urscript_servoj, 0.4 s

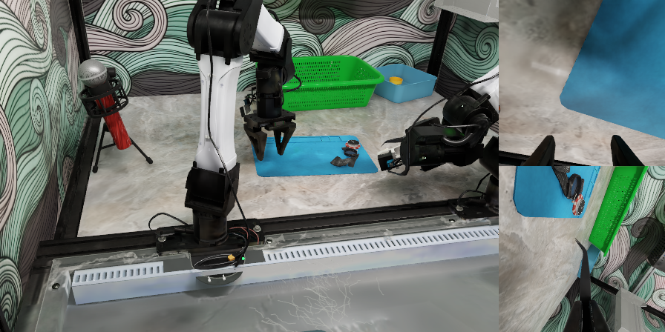R joints 88 68 22 -42 69 -20, 163 -170 95, 94 -1 -35, 34 30 89, 8. L joints -33 98 66 -63 6 -52, 219 141 60, -14 -3 -99, 33 -95 -2, 52. Camera -662 364 557, 84 -17 -51, -18 -98 2
servoj([1.5385, 1.1838, 0.3831, -0.7370, 1.1981, -0.3432]) # right
rq_move(232) # right
servoj([-0.5792, 1.7134, 1.1551, -1.1064, 0.1008, -0.9110]) # left
rq_move(115) # left

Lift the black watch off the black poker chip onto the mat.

rq_move(255) # right
servoj([-0.2063, 1.4470, 0.8909, -1.1715, 0.1276, -0.6905]) # left
